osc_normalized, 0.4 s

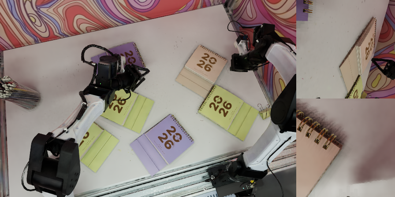R 403 -449 30, 19 11 -98, -24 -96 -16, 0. L 446 -60 88, 25 -83 -50, 22 -46 86, 49. Camera 142 4 790, 28 -7 -96, -25 -97 0

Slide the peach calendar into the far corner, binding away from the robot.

[-0.004, 0.000, -0.010, -0.003, -0.004, 0.001, 1.00, 0.000, 0.000, 0.000, 0.000, 0.000, 0.000, -0.01]
